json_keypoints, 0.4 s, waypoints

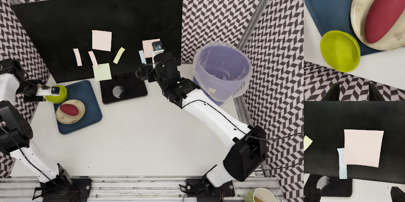R 424 -64 325, 90 24 -35, 27 -96 3, 92. L 391 467 137, 34 -2 -94, -94 -3 -34, 41. Camera -114 -46 861, 55 -1 -84, 0 -100 1
{"right": {"points": [315.1, -93.4, 367.4, 408.3, -10.3, 323.5, 438.7, -118.0, 326.6]}, "left": {"points": [349.3, 469.6, 249.4, 362.0, 465.6, 126.3, 419.1, 467.5, 147.2]}}

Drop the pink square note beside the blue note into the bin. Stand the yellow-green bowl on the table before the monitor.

{"right": {"points": [332.9, -88.6, 366.9, 427.1, -6.6, 323.0, 455.7, -114.9, 324.8]}, "left": {"points": [354.1, 467.6, 231.5, 360.9, 466.5, 108.0, 418.4, 465.4, 125.9]}}
